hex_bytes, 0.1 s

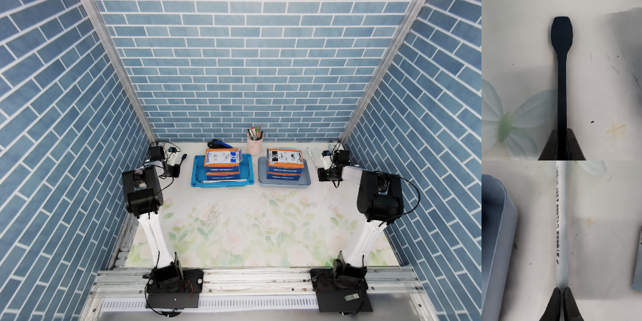R 430 838 611, -6 83 56, 100 1 9, 5. L -344 849 642, 10 82 57, 99 -2 -15, 6. Camera 876, 0 76 65, 100 -1 0

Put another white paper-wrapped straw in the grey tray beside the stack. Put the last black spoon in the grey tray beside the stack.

7FA7FE804800800800FFF8008008007FB7F57FCFFF
